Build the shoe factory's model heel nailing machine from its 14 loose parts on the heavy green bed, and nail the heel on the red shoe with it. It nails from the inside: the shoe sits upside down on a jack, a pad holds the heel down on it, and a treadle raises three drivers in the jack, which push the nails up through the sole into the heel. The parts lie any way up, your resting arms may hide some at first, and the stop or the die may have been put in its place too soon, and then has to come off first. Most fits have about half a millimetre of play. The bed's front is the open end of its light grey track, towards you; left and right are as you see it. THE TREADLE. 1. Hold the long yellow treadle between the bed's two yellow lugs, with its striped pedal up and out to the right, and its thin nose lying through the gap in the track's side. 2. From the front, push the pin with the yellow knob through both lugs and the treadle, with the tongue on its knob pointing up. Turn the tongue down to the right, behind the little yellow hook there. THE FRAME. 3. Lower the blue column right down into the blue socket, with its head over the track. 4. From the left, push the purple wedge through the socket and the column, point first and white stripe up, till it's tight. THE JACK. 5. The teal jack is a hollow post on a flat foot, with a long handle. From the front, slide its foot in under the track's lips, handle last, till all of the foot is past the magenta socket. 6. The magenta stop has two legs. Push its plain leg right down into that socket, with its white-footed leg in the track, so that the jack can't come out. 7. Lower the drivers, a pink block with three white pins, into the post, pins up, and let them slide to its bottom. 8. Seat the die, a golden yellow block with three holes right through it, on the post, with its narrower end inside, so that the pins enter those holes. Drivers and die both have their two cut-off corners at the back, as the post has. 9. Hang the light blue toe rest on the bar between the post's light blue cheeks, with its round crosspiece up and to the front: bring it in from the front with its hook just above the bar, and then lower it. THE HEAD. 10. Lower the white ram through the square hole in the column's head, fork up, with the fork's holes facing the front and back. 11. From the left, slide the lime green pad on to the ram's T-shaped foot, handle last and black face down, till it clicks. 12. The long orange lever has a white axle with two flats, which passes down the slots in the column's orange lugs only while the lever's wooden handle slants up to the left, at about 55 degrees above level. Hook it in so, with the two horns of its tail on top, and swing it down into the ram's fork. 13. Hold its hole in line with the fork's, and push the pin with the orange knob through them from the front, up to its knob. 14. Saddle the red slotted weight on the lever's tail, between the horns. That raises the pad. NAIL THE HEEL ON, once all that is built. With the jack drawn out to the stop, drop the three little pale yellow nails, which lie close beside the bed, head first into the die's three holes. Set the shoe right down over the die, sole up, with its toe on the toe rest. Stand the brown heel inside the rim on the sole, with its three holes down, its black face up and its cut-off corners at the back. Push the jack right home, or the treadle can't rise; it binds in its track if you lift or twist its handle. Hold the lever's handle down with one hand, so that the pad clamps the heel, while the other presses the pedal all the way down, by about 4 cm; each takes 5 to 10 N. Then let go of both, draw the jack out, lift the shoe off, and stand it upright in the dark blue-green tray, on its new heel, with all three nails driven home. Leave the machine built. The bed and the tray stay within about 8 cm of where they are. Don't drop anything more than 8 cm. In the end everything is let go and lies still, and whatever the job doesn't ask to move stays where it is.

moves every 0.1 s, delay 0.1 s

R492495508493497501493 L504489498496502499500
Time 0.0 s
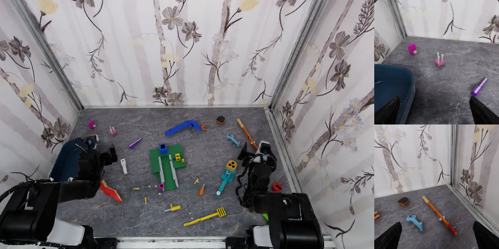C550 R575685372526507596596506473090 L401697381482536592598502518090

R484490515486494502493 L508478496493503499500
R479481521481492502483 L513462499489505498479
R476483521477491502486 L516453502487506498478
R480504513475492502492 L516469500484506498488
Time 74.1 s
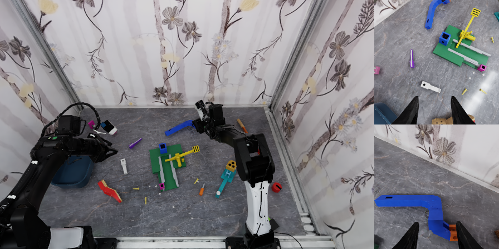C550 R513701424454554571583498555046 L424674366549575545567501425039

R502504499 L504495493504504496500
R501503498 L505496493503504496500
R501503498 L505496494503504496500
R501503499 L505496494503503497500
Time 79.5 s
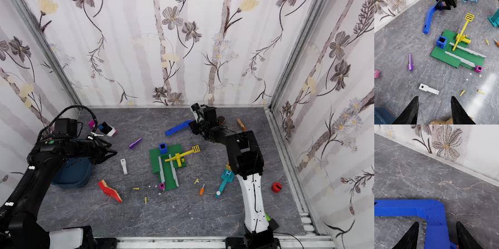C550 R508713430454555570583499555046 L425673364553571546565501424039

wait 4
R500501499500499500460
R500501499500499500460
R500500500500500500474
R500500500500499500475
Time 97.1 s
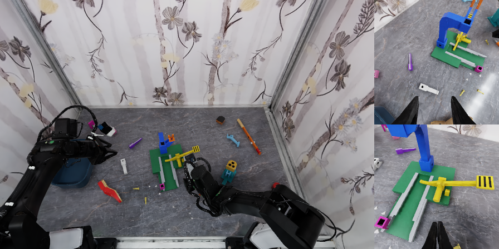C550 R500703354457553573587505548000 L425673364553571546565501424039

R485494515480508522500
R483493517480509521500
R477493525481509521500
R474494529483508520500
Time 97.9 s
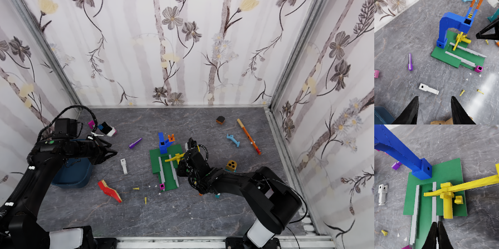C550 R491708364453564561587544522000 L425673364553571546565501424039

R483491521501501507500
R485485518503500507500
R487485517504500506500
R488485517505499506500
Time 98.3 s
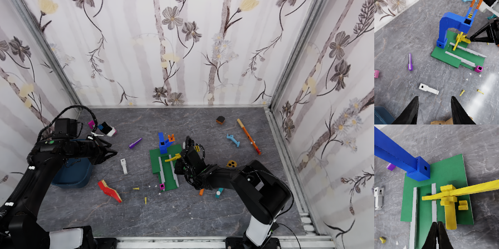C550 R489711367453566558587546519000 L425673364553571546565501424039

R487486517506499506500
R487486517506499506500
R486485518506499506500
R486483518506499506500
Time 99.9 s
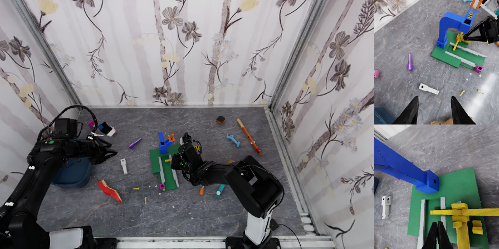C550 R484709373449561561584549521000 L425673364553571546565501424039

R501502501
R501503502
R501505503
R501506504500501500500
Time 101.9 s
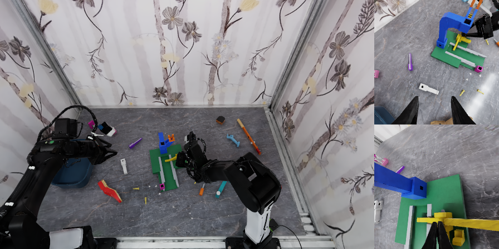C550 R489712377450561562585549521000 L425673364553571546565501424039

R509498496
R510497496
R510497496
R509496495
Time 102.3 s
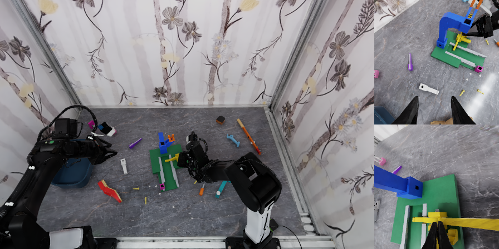C550 R491713377451561562585548520000 L425673364553571546565501424039

R508497495
R507497495
R507498495
R507498495
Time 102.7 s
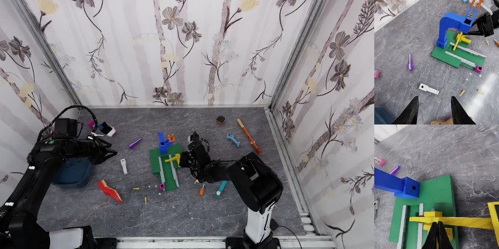C550 R493713378451561562585548520000 L425673364553571546565501424039

R506499495
R505500495
R504501495
R504503495
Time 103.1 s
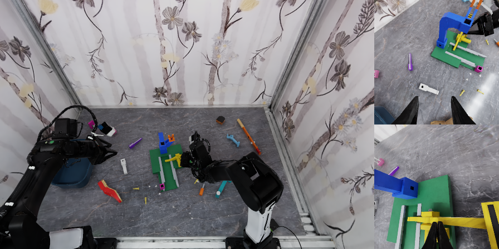C550 R494714378450560562585548521000 L425673364553571546565501424039

R504503494
R504504494
R503504494
R503504494
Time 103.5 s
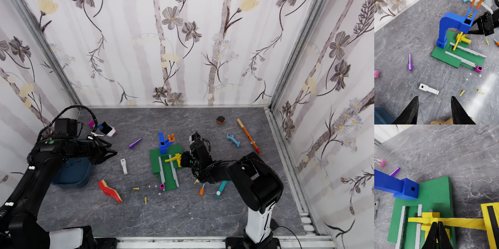C550 R494713378450559563585549521000 L425673364553571546565501424039

R503504493
R503504494
R503503494
R501500497
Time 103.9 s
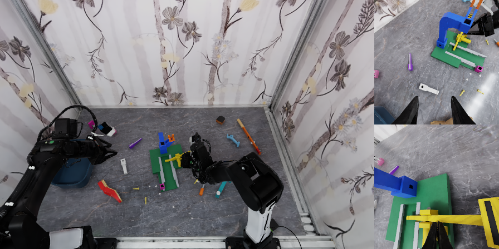C550 R495714377450560562585548521000 L425673364553571546565501424039

R500498498
R500498498
R500499498
R500499499
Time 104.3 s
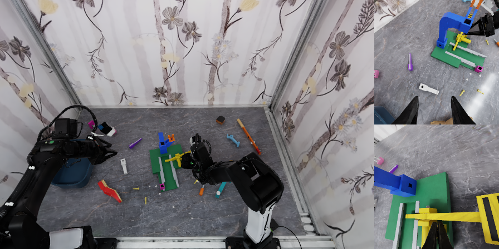C550 R495715377450560562585548521000 L425673364553571546565501424039

hold
hold
R502491497 L496507511501498499500
R504482493 L493514521502496498500
R508472490500500498500 L490524531503494497500
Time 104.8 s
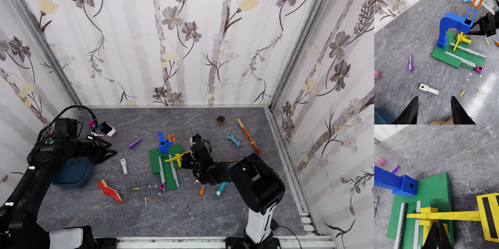C550 R495713376450560563585549521000 L425673364553571547565502424039

R510469487 L487531537503493497500
R512477487498499496500 L488526536504493497500
R520483488497496491514 L489523537506494497505
R528486490497493487507 L489524537507493497505
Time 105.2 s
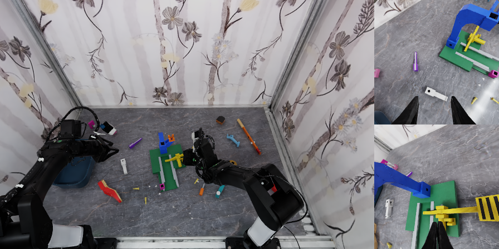C550 R497700374449556565584549524001 L422682373552570549569500428040

R532484493498492485500 L488527536506493497500
R532480495500489484507 L490531536506493497500
R531481494501486483511 L491531536507493497500
R528487493500485484506 L493528533507494498500
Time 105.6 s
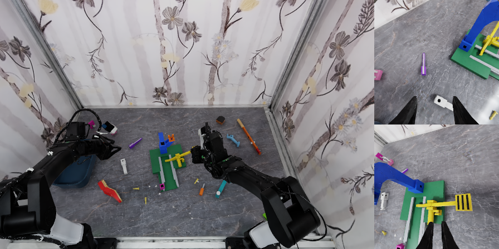C550 R508692372452562562587539529011 L420692381551567554573499432044

R531489491500483483512 L496528531506495498500
R532489489501481483511 L498527530506495499500
R526490489501483486506 L500522524506496500500
R526487487501481487512 L502522520504497501500
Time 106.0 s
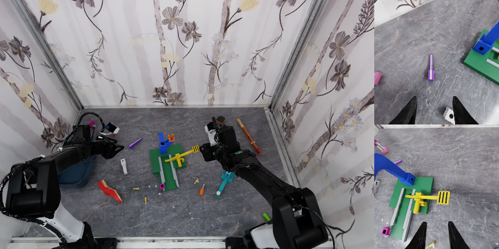C550 R519687372454567558588525541025 L419702389551564558576499435044

R527486485501479487512 L506520519504498501500
R523487486501481489507 L506517517504499501500
R524485484502480490500 L503512512503498501500
R521487481502480492500 L500504509503498501500
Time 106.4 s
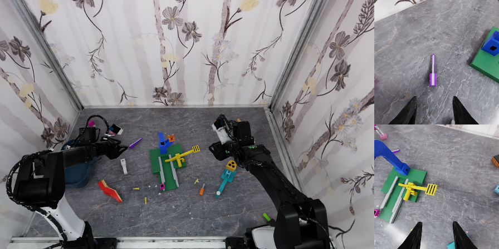C550 R530682370454570555583513554037 L421709393550563559576499435044

R520486482502480493500 L499501506503498501500
R513490485501485495500 L499503504
R506491485501485497500 L500504503
R505492486500487498500 L500505502
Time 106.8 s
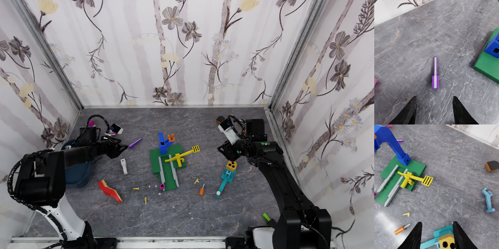C550 R537678367452571551576504565037 L421708394550562561577501436044

R506491487500488498500 L500505502
R506490490501490499500 L500504501
R503491490500491500500 L499503500
R503493490500492500500
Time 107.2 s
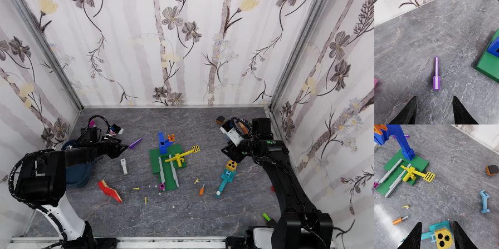C550 R540676365450571549570500572037 L421709395549562561577502437044

R503492491499493500500
R503492492500493501500
R502492492499494501500
R500495493498495502500
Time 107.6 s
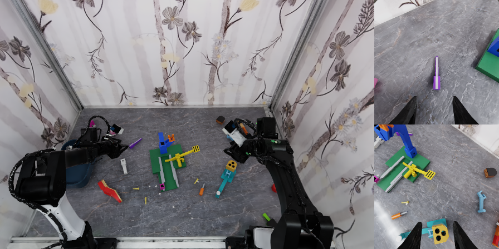C550 R543674364449571549566497575037 L421709395549562562577502437044

R497496494498496502500
R496497495497497502500
R496497496497498502500
R497497496497498502500
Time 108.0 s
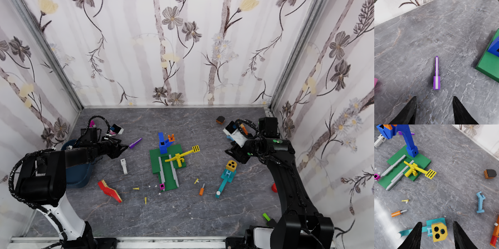C550 R543674363448571548564495576037 L421709394549562562577502437044

R497497496497498503500
R497498497497498502500
R498501498497499502500
R499503499
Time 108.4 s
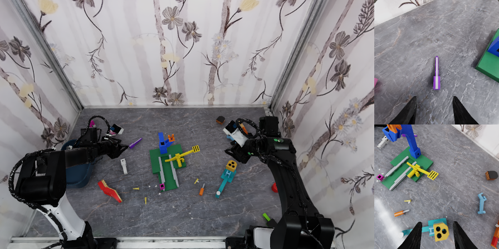C550 R542672362446570547563497578037 L421709394549562562577502437044

R500504500
R500503501
hold
hold
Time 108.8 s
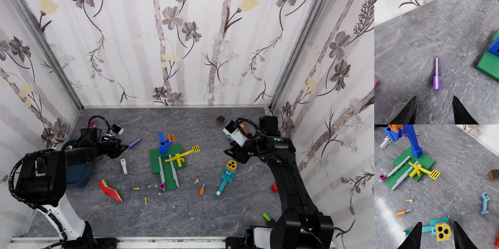C550 R542673362445571545563499578037 L421709394549562562577502437044

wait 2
L504508503499501500491
L508516507499501500491
L510519510500501500495
L510514514
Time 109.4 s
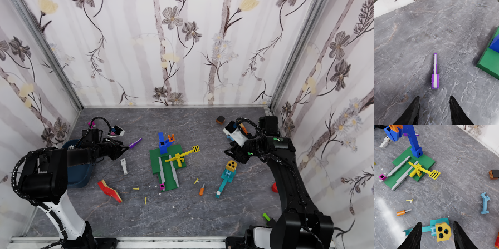C550 R542673362445571545563499578037 L422714394549564559577500436036

L507505517505499500500
L504500518506499500500
L503498517505498500500
L503497517505499500500
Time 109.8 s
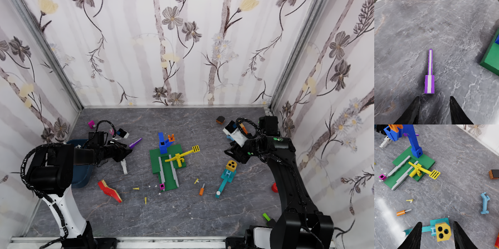C550 R542673362445571545563499578037 L424720395550565557576498435036

L503496517505499501500
L503495517505499501500
L502493516505499501500
L502492515505499500500
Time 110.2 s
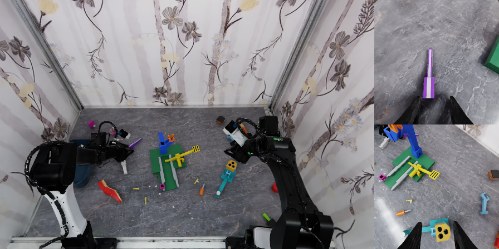C550 R542673362445571545563499578037 L425723396550565557576499435036

L501492514505499500500
L501493514505499500500
L501492513504499500500
L501492512504499501500
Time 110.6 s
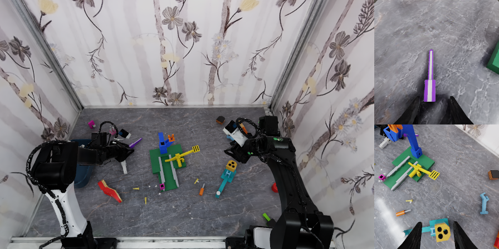C550 R542673362445571545563499578037 L426723397550564558576499435036

L501491511504499501500
L501491511504499501500
L500491510503499500500
L500492509503499500500
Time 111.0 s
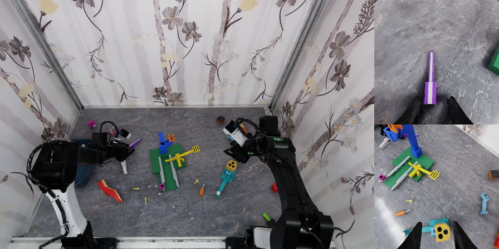C550 R542673362445571545563499578037 L426723398550564559576500436036

L500494507
L500498503
hold
hold
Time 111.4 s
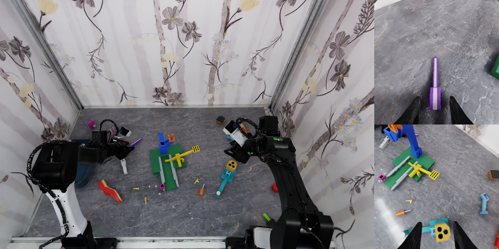C550 R542673362445571545563499578037 L426721400549562561577501436036

hold
hold
L500500500500500500464
L500500500500500500464
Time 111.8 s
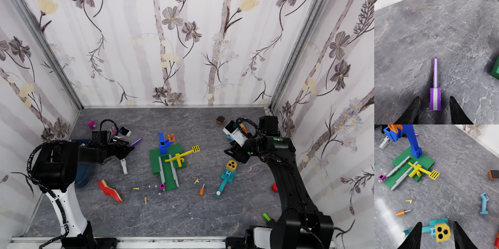C550 R542673362445571545563499578037 L426721400549562561577501436025

L500500500500500500485
L500500500500500500488
L500500500500500500488
L500500500500500500488
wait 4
L500490500
L500481500
L501467497500503501490
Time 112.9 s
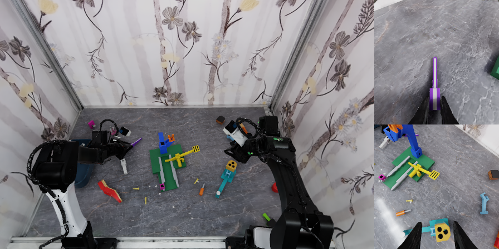C550 R542673362445571545563499578037 L426721400549562561577501436013

L502453493501507502490
L505453486501514504490
L507464478500521504490
L510484469497526503490
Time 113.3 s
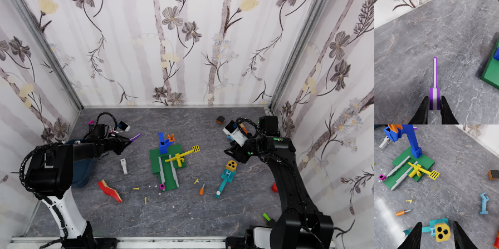C550 R542673362445571545563499578037 L426710401551563559573505432013

L512497462495529502490
L512501461496530500490
L514502463498531497490
L518508465498531494490
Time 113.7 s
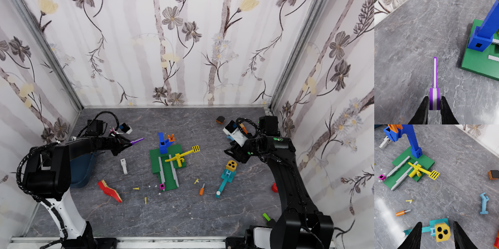C550 R542673362445571545563499578037 L430708395561566544554507416013

L521516464497530491490
L517513470496522492490
L519508476496516492490
L521501484498511493490
